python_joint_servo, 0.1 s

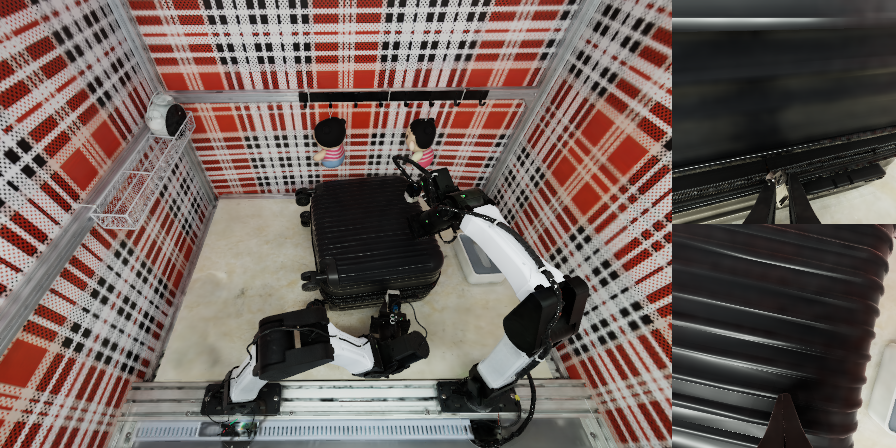R joints 19 96 95 -62 -1 -2, 387 -172 232, 42 16 -89, 34 -94 -1, 0. L joints -80 118 58 24 -71 -34, 228 -91 105, 97 -11 -21, -11 -99 0, 8. Camera -121 55 878, 64 0 -77, -1 -100 -1
right.servo_j([0.334, 1.682, 1.659, -1.075, -0.021, -0.033])
right.gripper.move(0.000)
left.servo_j([-1.400, 2.063, 1.017, 0.420, -1.232, -0.600])
left.gripper.move(0.008)

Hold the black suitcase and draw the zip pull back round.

right.servo_j([0.339, 1.711, 1.633, -1.136, -0.009, -0.026])
left.servo_j([-1.410, 2.133, 1.180, 0.233, -1.199, -0.667])
left.gripper.move(0.000)
